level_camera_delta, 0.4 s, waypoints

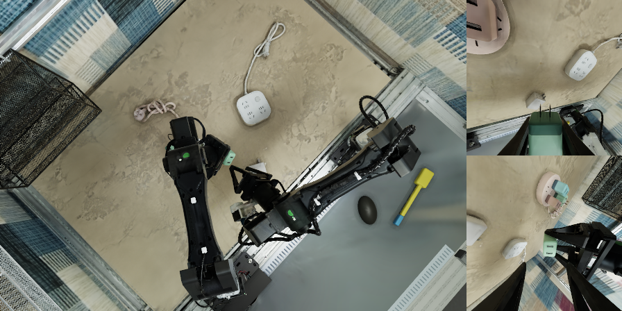R 20 833 25, -58 54 61, -67 -75 3, 58. L -30 867 73, 42 89 16, 48 -37 80, 39. Camera 1011, 0 100 8, 100 0 0

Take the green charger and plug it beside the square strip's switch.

R465523537498500502499 L501500500500500500461
